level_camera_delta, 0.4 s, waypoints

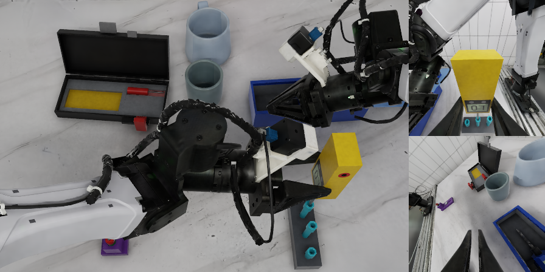R 115 583 371, -86 51 9, 36 46 81, 10. L 145 506 212, 99 15 1, 1 -1 -100, 44. Camera 703, -1 88 47, 100 1 0

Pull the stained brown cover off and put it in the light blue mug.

R500500500500500500499 L500516499500500500494
